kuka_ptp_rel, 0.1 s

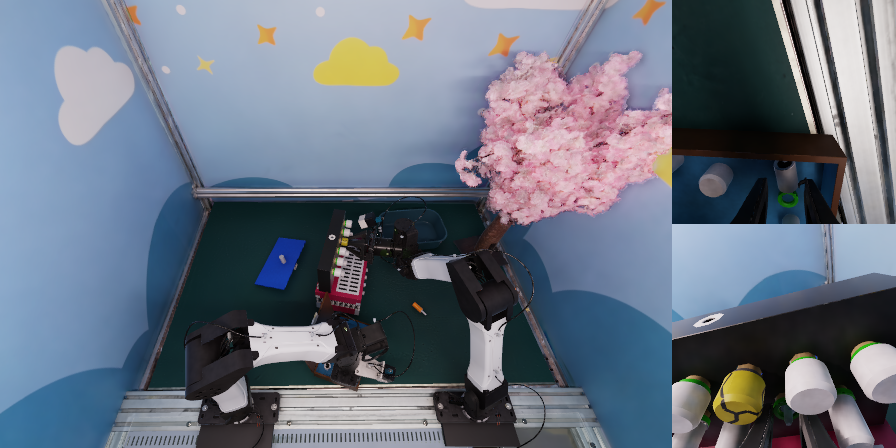R joints 24 118 66 42 -55 4, 416 22 168, 21 97 -10, 94 -23 -23, 20. L joints -72 93 55 -43 3 34, 82 11 43, 0 -17 -99, -96 28 -5, 28. Camera -131 65 903, 65 -1 -76, -1 -100 1

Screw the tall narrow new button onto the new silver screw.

R: GRIP(13.8)
L: PTP_REL {A1 -0.04, A2 0.82, A3 0.21, A4 0.13, A5 0.10, A6 -0.03}
L: GRIP(26.5)
